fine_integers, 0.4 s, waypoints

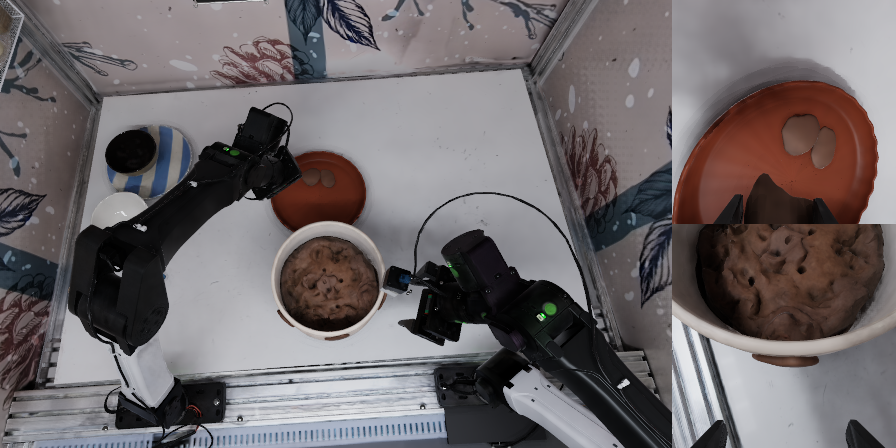R 139 -148 159, 18 52 -84, 94 -34 -1, 67. L 434 67 87, 38 -26 -89, 35 -85 39, 40. Camera 27 -23 840, 36 -1 -93, -6 -100 -1
13885,-14763,15888,-22382,-15587,-6576,6711,43365,6674,8686,26940,6052,4531,4027

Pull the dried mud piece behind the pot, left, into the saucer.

14618,-12432,15127,-22560,-15408,-6652,6788,42849,6506,5267,26890,6105,4356,3481
